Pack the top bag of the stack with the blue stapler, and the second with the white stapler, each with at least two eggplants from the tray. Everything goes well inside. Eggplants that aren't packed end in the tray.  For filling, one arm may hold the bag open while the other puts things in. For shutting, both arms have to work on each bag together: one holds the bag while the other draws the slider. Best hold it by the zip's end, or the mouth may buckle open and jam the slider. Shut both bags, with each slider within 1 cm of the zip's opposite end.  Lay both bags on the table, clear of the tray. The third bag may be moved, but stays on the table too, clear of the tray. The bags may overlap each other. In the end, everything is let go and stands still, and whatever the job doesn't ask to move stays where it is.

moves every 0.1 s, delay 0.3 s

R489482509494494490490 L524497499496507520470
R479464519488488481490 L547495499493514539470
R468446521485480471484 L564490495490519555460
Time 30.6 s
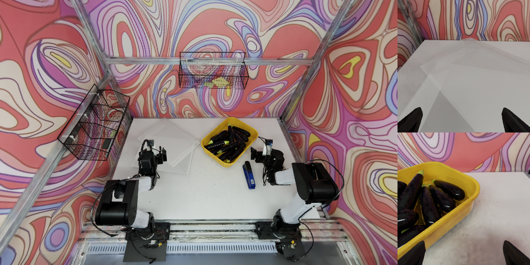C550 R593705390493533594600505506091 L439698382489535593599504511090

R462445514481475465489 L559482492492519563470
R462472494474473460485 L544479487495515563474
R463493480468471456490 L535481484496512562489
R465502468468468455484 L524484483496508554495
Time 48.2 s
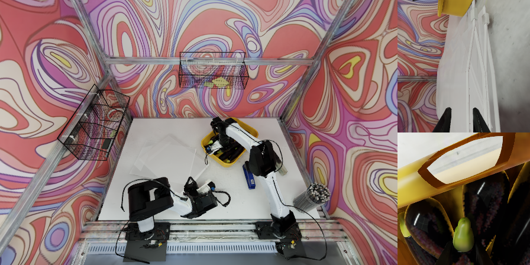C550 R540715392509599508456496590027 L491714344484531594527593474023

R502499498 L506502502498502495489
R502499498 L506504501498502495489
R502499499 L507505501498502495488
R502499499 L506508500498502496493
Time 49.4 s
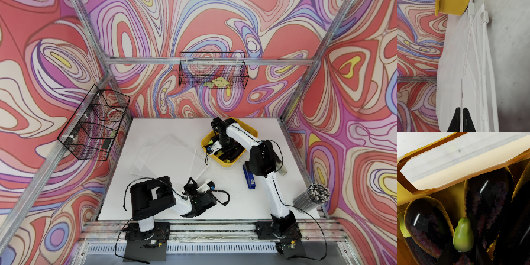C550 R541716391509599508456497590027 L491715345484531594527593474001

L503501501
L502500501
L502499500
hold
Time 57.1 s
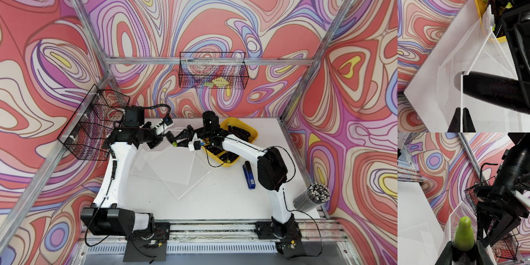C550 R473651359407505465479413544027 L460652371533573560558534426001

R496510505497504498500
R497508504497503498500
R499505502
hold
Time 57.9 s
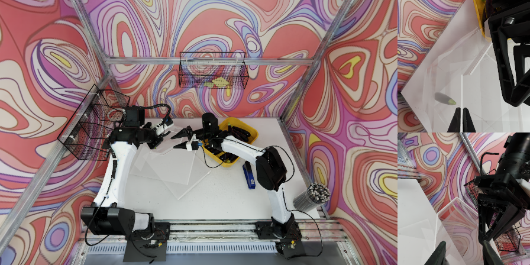C550 R471654360405505469480415548043 L460653370534573559558533426001

hold
hold
R500498499
R500498499
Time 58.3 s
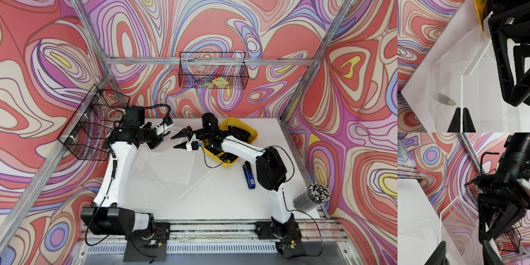C550 R471654360405505469480415548043 L460653370534573559558533426001

R500498499
R510499498
R520500497
R536498502499503499500
R548485507500505499500
R559481519500512496500
R563486525498517492500
R562507527492521485500
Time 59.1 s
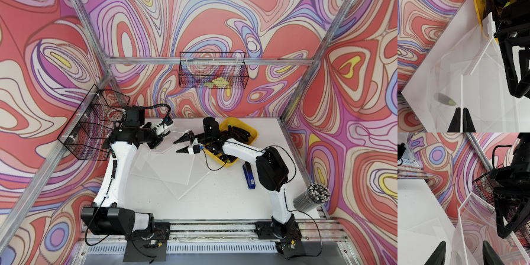C550 R475661359405508470476419553043 L460652370534573559558533426001

R558525529488524480500
R556540531484525475500
R555548531482525473500
R556550531482524471495
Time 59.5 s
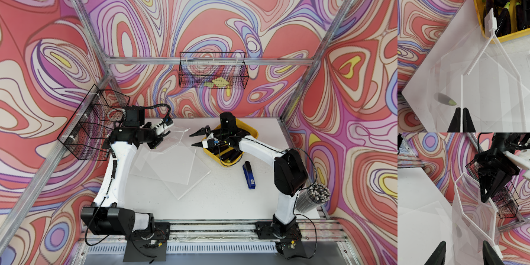C550 R494658368402515487480423561043 L460652370534573559558533426001

R557547531482523470495
R556543534483521469500
R556545536482519468500
R556551534481517468500
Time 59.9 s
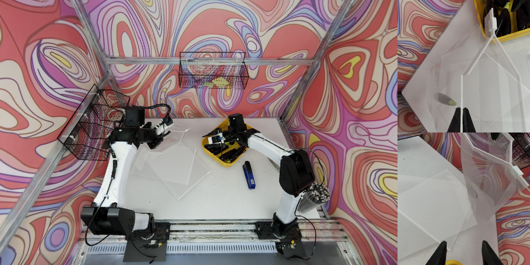C550 R510673378408540506480442579040 L460652370534573559558533426001

R557554529480516468500
R553548522481513470500
R548541518483510473500
R539532511486507479500
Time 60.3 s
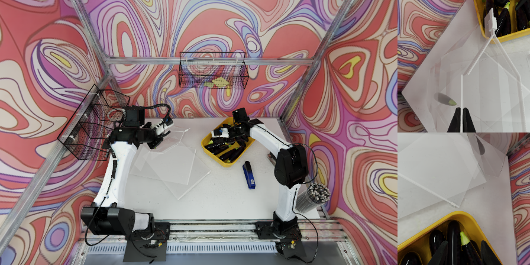C550 R525685392426566515483460590039 L460652370534573559558533426001

R533526505488505483500
R525517499491502488500
R519509498493501492500
R514504497495500495500
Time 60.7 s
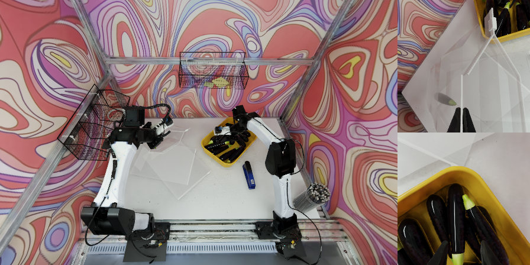C550 R536697400446583512486477596039 L460652370534573559558533426001

R511502497497500497500
R509502497497500498500
R508501498
R508501498
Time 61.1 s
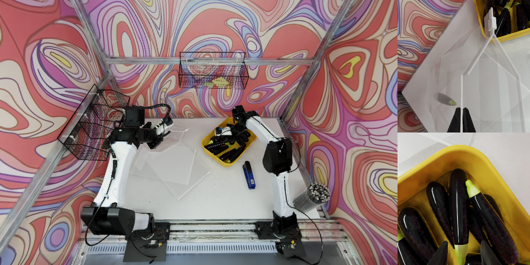C550 R540700401453588510487482598039 L460652370534573559558533426001

R507501498
R506501499
R504500500
hold
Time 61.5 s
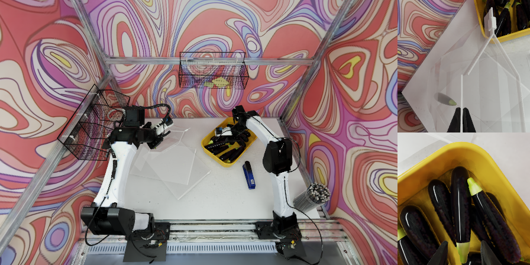C550 R541700400454588509487484598039 L460652370534573559558533426001

hold
hold
hold
hold
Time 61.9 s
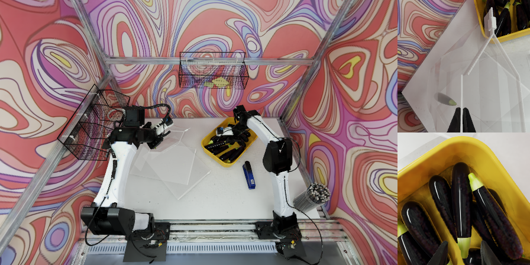C550 R542701400454589508487485598039 L460652370534573559558533426001

hold
R497512502500497501500
R496525503500495501500
R493533504500494501500
R490535503500495501500
R488529501500496502500
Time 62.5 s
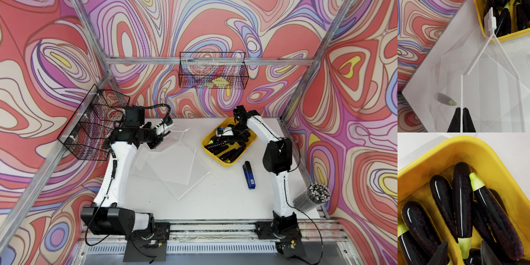C550 R542702400454589507485485598039 L460652370534573559558533426001

R486522500501498502500
R488513500
R489508498
R490505497500499502495
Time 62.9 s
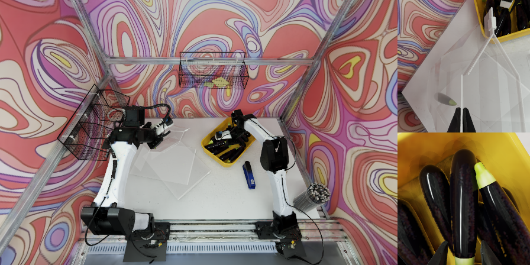C550 R542712402455589505482486597039 L460652370534573559558533426001

R492505496499499502495
R492504495499499502492
R492504495498499501492
R493504495498499501492
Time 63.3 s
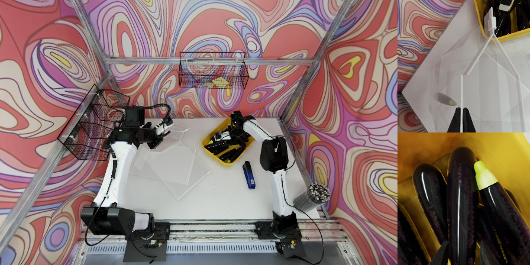C550 R541713402455589506482484597036 L460652370534573559558533426001

R495501497499499501492
R496501498499500501493
R497501498499500501495
R497501498
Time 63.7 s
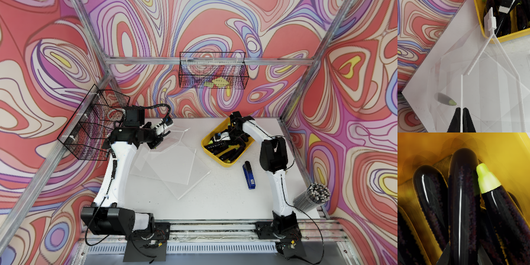C550 R540714402454589505481484597025 L460652370534573559558533426001

R497501497
R498501498
R499501498
hold
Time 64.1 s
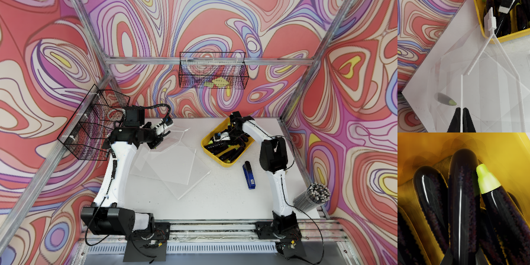C550 R539714402454589505481485597020 L460652370534573559558533426001

hold
R511492502
R521484503
R524469502
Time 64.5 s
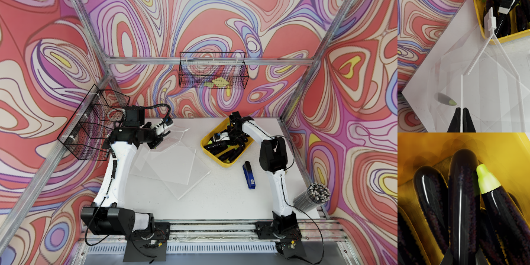C550 R539714402453588505481484597020 L460652370534573559558533426001

R525455502501501500500
R522440497501504500500
R518431489500507501500
R513421477499512501500
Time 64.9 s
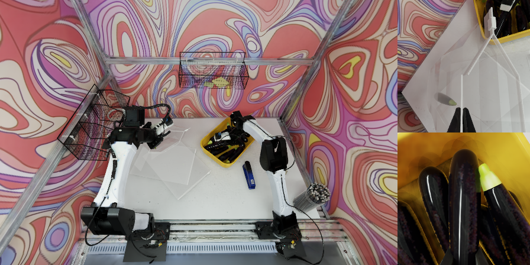C550 R540711401453588503481486597020 L460652370534573559558533426001

R510409470499516503500
R506404466499521504500
R503408462497524506500
R496418457492530507500
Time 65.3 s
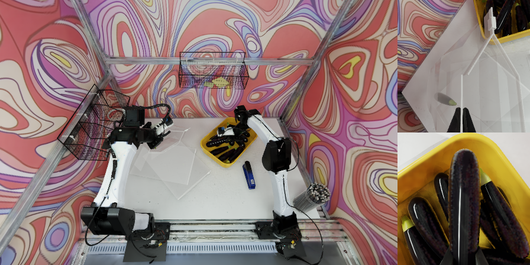C550 R543698398452588503487490599020 L460652370534573559558533426001

R491427453487534509500
R484436450481541511500
R479441451476547513500
R470447455473551517500
